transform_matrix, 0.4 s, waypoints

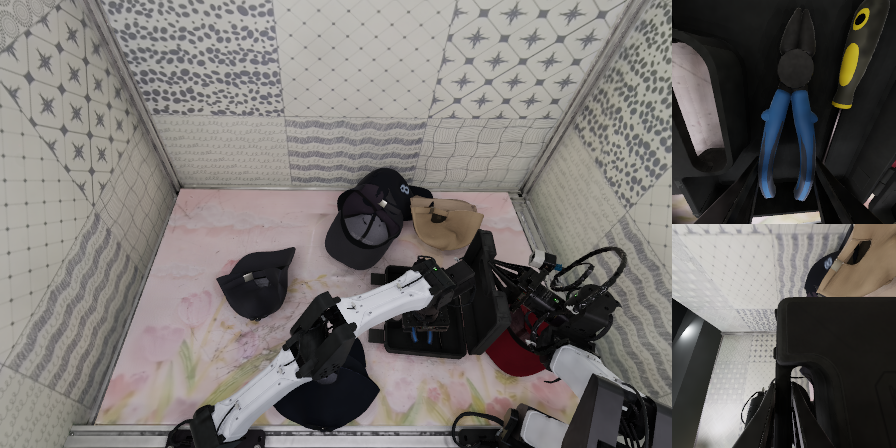R 307 -282 221, 74 68 1, 0 1 -100, 18. L 253 -154 33, 5 -11 -99, -3 -99 11, 53. Camera -109 69 884, 63 -1 -78, 0 -100 1
right matrix: 0.676 0.000 0.736 0.307 -0.736 0.009 0.676 -0.282 -0.006 -1.000 0.006 0.221; gripper: 0.018
left matrix: 0.998 -0.026 0.051 0.253 -0.021 -0.994 -0.108 -0.154 0.054 0.107 -0.993 0.033; gripper: 0.053

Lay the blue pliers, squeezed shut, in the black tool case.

right matrix: 0.677 0.000 0.736 0.307 -0.736 0.009 0.677 -0.282 -0.006 -1.000 0.006 0.221; gripper: 0.003
left matrix: 0.997 -0.029 0.073 0.256 -0.019 -0.991 -0.134 -0.164 0.076 0.132 -0.988 0.033; gripper: 0.038
